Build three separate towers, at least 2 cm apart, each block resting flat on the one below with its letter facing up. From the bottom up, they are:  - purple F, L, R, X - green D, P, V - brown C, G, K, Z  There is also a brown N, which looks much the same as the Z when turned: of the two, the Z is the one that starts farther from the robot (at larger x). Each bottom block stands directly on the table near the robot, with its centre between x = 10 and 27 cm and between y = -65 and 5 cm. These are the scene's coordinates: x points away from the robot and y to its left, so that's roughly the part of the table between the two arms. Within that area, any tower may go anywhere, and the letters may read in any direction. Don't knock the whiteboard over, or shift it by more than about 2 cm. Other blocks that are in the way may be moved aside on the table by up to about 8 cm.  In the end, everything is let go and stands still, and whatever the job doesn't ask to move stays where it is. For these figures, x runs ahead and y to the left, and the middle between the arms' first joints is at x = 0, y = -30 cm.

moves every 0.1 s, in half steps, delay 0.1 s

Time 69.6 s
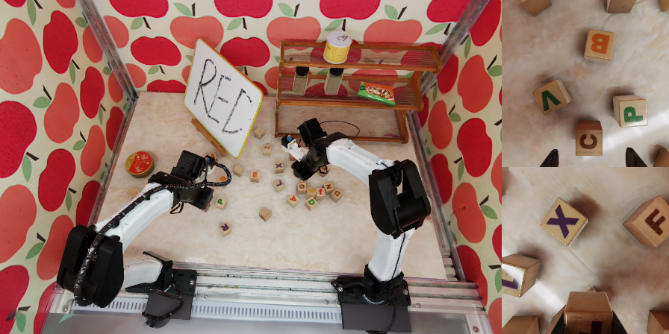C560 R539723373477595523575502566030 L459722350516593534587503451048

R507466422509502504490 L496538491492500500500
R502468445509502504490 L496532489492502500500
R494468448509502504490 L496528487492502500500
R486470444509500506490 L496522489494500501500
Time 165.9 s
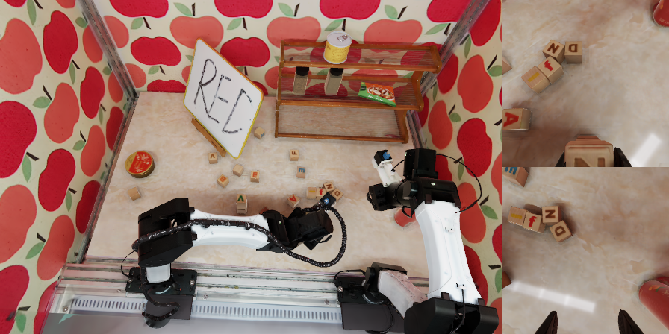C560 R586695341489590542598501521048 L544712326552571548565503424030

L500496500
hold
hold
hold
hold
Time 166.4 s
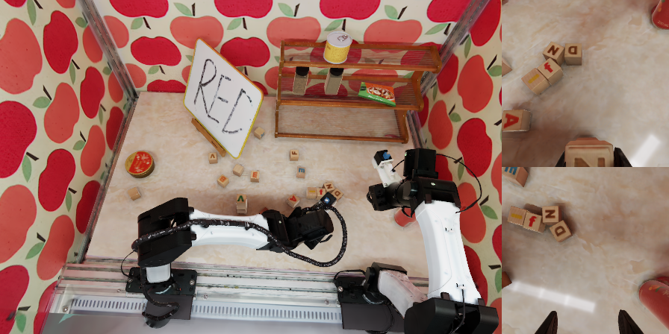C560 R586695340489590542598501521048 L545711326552571548565503424030

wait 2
L500506500500498498490
L500510500
L498516500
L494522501
L490524500500498502518
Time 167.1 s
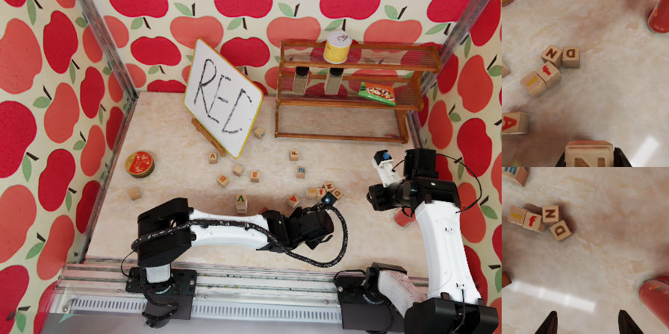C560 R586695340489590542598501521048 L546710325554569548565501424030

L488528500499498504518
L484522501498498508534
L480520500498498510521
L478510500498498510511
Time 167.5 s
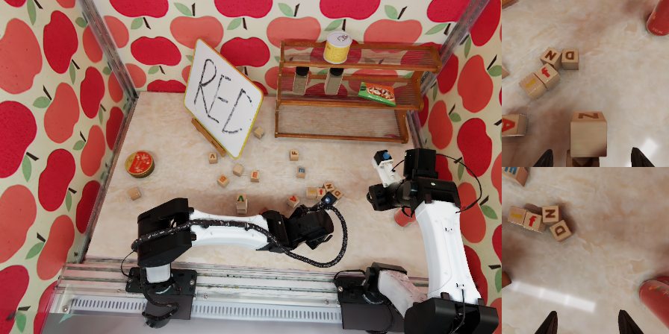C560 R586695340489590542598501521048 L546710325554569548565501424067

L475498501498496512500
L475458501503496505500
L480422500509494496500
L472410488514494489500
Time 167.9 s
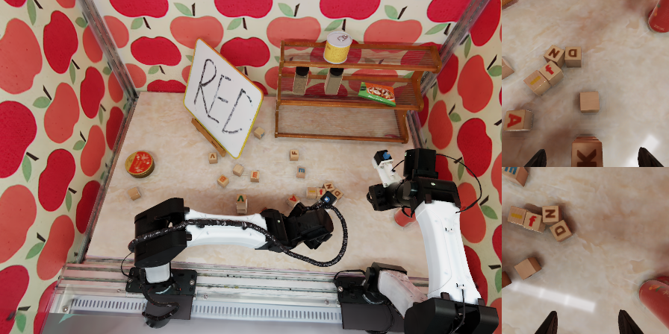C560 R586695340489590542598501521048 L544705325554569548565502424067

L467418479515494485500
L465460481512496492480
L463506491508494502480
L468534498505494507489
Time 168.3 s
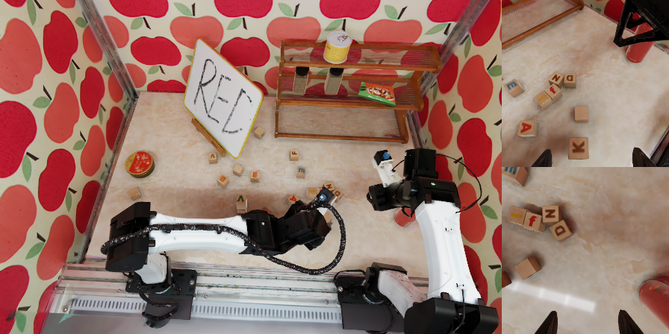C560 R586695340489590542598501521048 L541689320562559552564499423048

L474540497504494509500
L478528496503496505500
L484518501504496503500
L487516506502494502500
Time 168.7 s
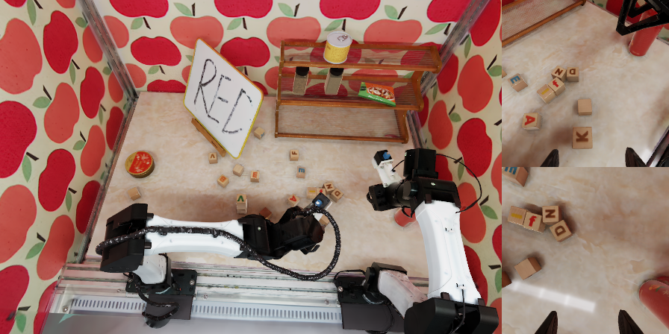C560 R586695340489590542598501521048 L539692319561559552564501423048

L488520508501494504500
L488524508501494504500
L489524506501494504500
L491522506501496504500
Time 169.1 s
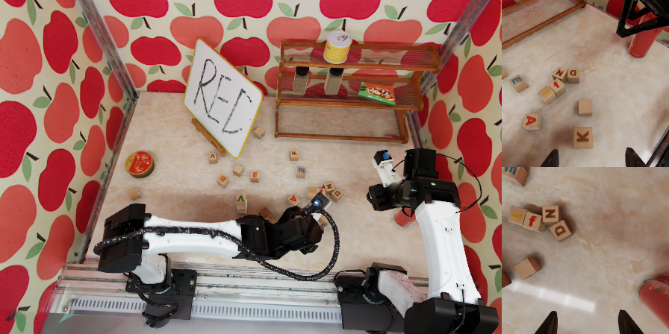C560 R586695340489590542598501521048 L539692319561559553565502424048

L493516505
L497508504
L500506502
L500504500
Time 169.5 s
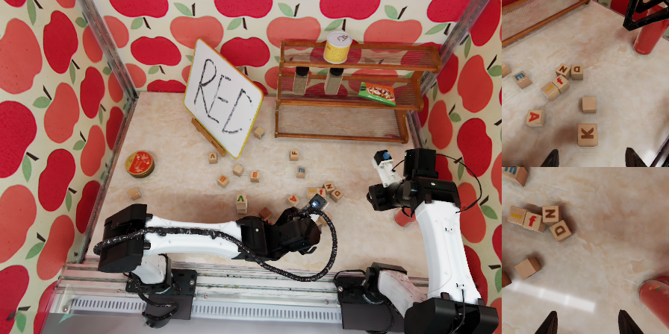C560 R586695340489590542598501521048 L538694320560559554566503425048

L500504500
L500504500
L500504500
L500504500
L500504500
L500504500
L500504498
L500504498
hold
R490496498494516499500 L492508500497500506500
R481490494486530499500 L481510503496502511500
R463490493480544500500 L462508509491502517500
R457498490475554501500 L446504514486504520500
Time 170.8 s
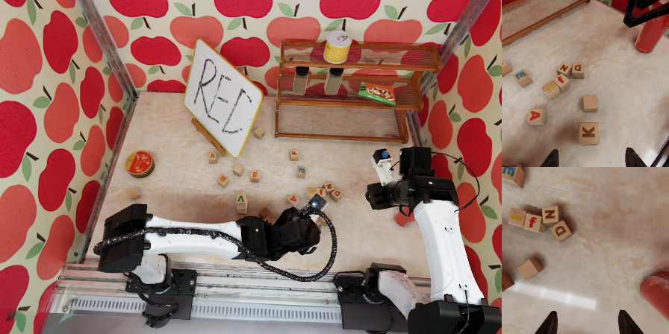C560 R583693341493591540599501514048 L536695320558562554566504425048

R454514485473560501500 L428492527482504521500
R456522483473564503500 L417478529482504519500
R474518487482554501500 L436478516485506513500
R473522491481552503500 L440482517486506511500
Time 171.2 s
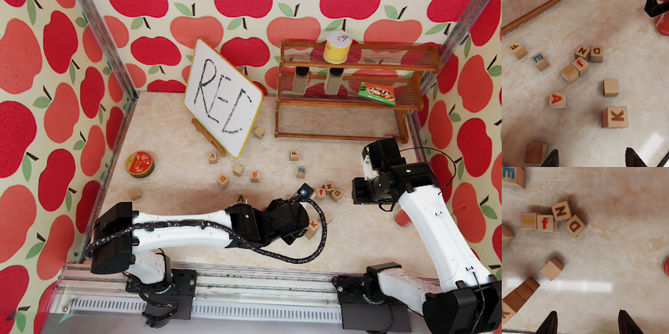C560 R574695339499596529600503492048 L525695326550570550568504427048

R467526492481550503500 L439484523486506511500
R469524494485538501500 L447484522488504508500
R467532494484536501500 L442482526490504508500
R467534494483534503500 L438486525488504508500
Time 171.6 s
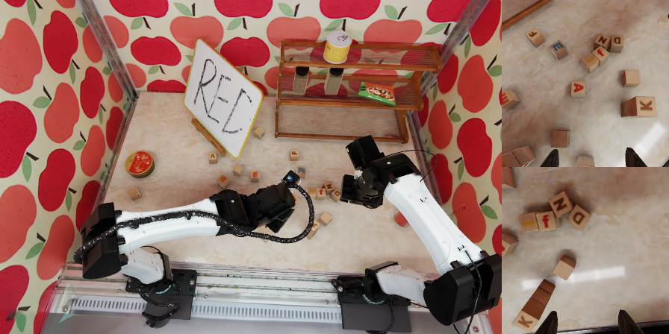C560 R569698339502598522597503474048 L517694332546575547569503428048

R471532494485528501500 L447490520488504508500
R471540492483528503500 L440492527488502508500
R467544492483532505500 L438494525488504510500
R471540492485526503500 L447492520488504508500
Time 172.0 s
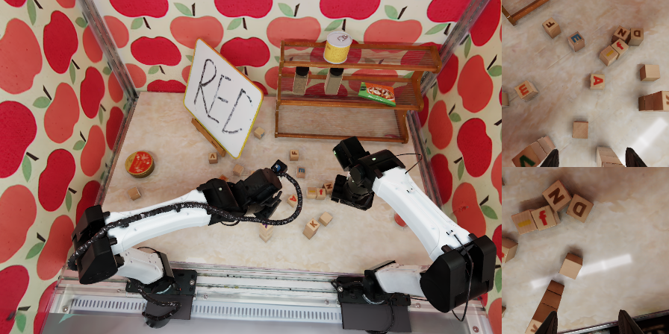C560 R565703338504599514592502462048 L508694338541579545571503430048

R469552492482532507500 L441494519488504510500
R467562492482538509500 L442494515486506510500
R470578488477544512500 L441490519486506508500
R472582485477542512500 L448484516489506506500
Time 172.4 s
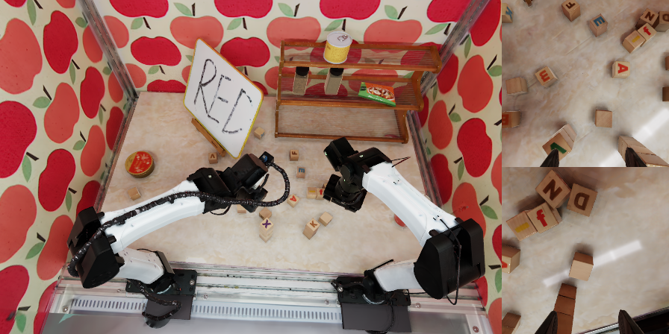C560 R561710339502600506585502447048 L498697344533585541574504433048

R478566486482534511500 L468478506491510502500
R484554489486528510500 L482474499494512501500
R488550490488524508500 L488474498496510499500
R494550487487520506500 L488476498496508499500
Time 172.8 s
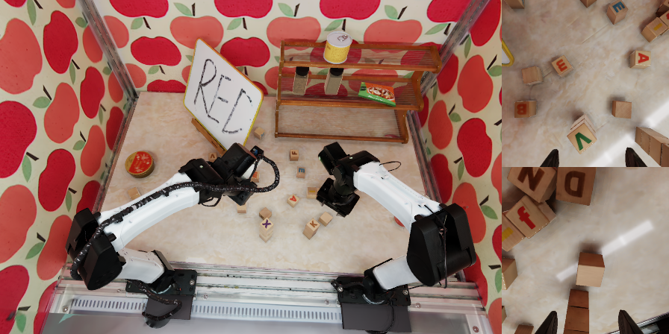C560 R558717339497600501577503436048 L493697347531587538573504432048

R499546485487518504500 L490478498496506497500
R498540487489514504500 L492478498496506497500
R499534485489510502500 L496478497499506496500
R501532484490508500500 L499476496499506496500
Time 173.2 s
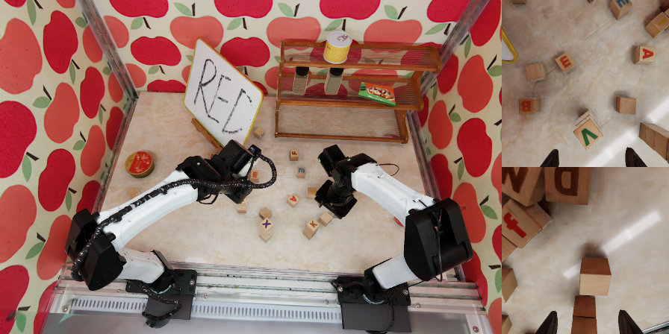C560 R557721339494600499572504431048 L491697347530588537573504432048

R503534482490506498500 L498476498499506496500
R506538481490504498500 L496476499
R506536481490504498500 L496476499
R505530483490504498500 L500476498
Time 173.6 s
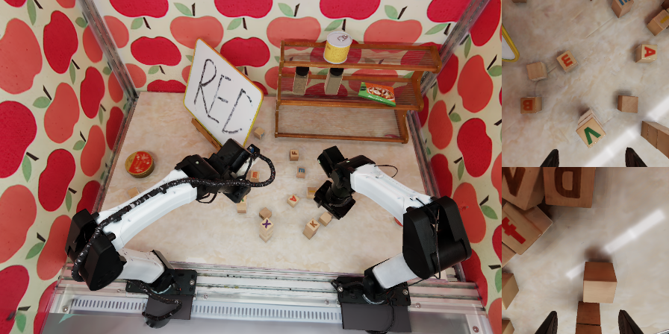C560 R557723339494600499571504430048 L490697348529589536573504432048

R503524482490504498500 L503476494499504496500
R503520482490502498500 L503476494
R506520481491502496500 L503476494499504496500
R506520479491502496500 L503476496499504496500
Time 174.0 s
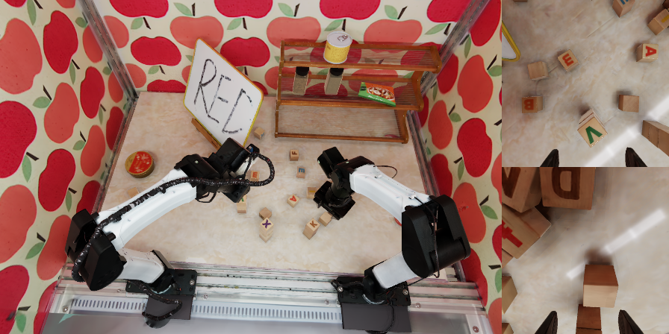C560 R557724339493600500571504430048 L490696348529589536573503431048

R505518483491502496500 L503480496
R502510488494502499500 L501488496
R501504494 L499494496
R499500496 L498496498
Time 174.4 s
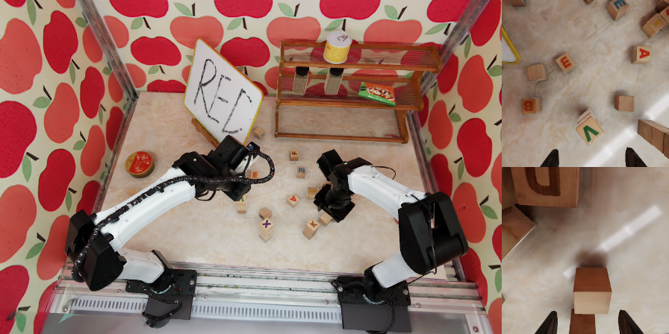C560 R557726337494600496570501429048 L490694347531589534572502430048

hold
hold
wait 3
R497510506504500501500
R493522513506500503500
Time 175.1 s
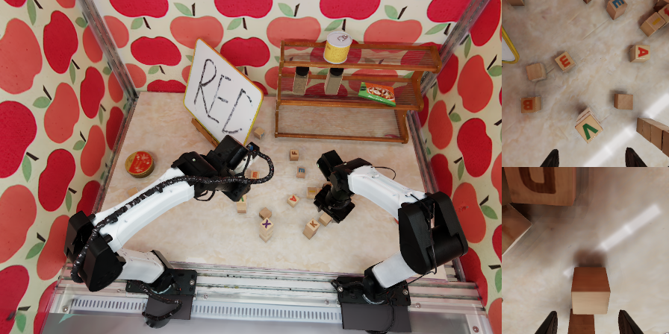C560 R558727337494600496570501429048 L490694347531589534571502430048

R493522513507500503500
R495526513506502503500
R496528509
R497528506
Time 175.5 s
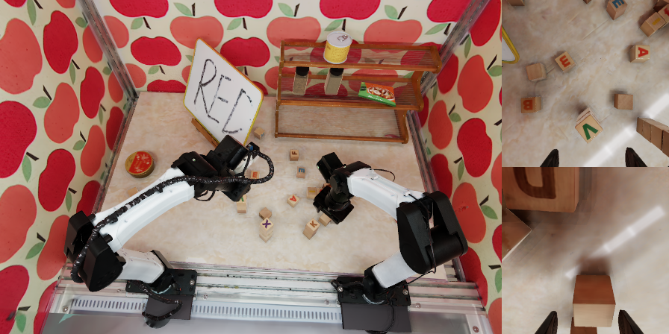C560 R557730338493600498570503428048 L490694347531589534571502430048

R497526506
R497522504500500500500
R500520500498500498500
R501520496
